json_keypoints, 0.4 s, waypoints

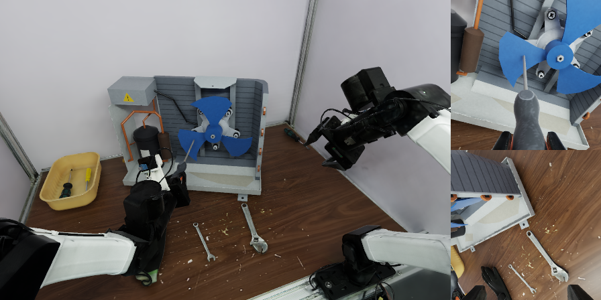R 201 -274 279, 58 15 -80, -66 -48 -57, 61. L 323 71 195, 87 -47 -10, -41 -83 38, 29. Camera -191 114 657, 76 -27 -59, -34 -94 0
{"right": {"points": [131.5, -291.9, 374.9, 228.2, -254.6, 302.1, 174.3, -293.9, 255.7]}, "left": {"points": [217.9, 127.9, 207.5, 312.8, 50.5, 204.5, 332.8, 91.4, 185.7]}}

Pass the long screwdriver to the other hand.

{"right": {"points": [131.0, -291.1, 374.7, 228.0, -253.4, 302.3, 174.1, -293.5, 255.5]}, "left": {"points": [220.4, 127.7, 201.4, 321.8, 64.3, 187.2, 329.4, 81.3, 179.9]}}
